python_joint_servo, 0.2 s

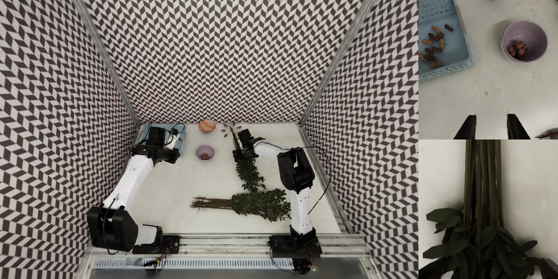R joints 23 124 88 -33 5 9, 455 -130 15, 35 5 -94, 22 -98 3, 94. L joints -8 78 70 -47 9 12, 350 237 203, 53 -22 -82, -37 -93 1, 31. Camera -115 55 888, 63 2 -78, 0 -100 -2
right.servo_j([0.396, 2.169, 1.542, -0.578, 0.082, 0.152])
right.gripper.move(0.094)
left.servo_j([-0.131, 1.365, 1.218, -0.816, 0.149, 0.205])
left.gripper.move(0.031)

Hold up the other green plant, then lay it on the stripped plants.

right.servo_j([0.407, 2.100, 1.415, -0.521, 0.066, 0.166])
right.gripper.move(0.095)
left.gripper.move(0.032)
